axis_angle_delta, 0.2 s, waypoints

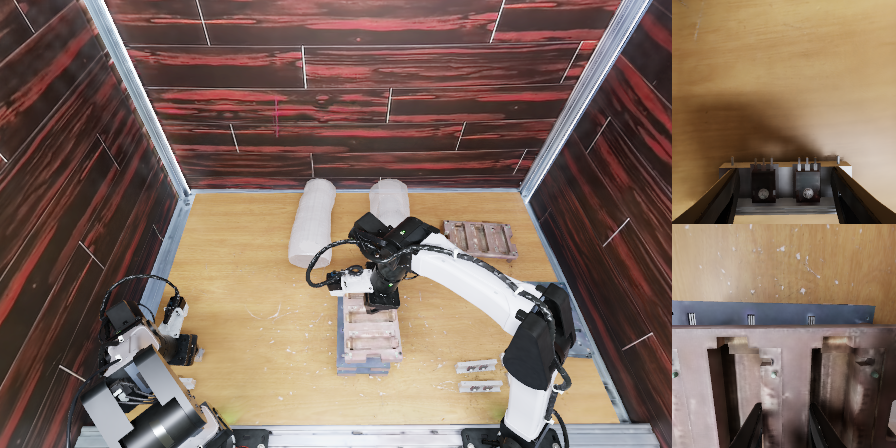R 254 -17 159, -4 21 -98, 100 1 -3, 28. L 202 435 24, 33 -2 -94, -6 -100 1, 61. Camera -111 57 890, 63 0 -78, 0 -100 -1

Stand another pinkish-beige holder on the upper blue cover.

right position: 0.3 0.4 0.9; rotation: 0.79 -0.53 -0.29 2.8; gripper: 0.0
left position: -0.1 -0.1 0.0; rotation: -0.41 0.91 -0.10 0.8; gripper: 6.2
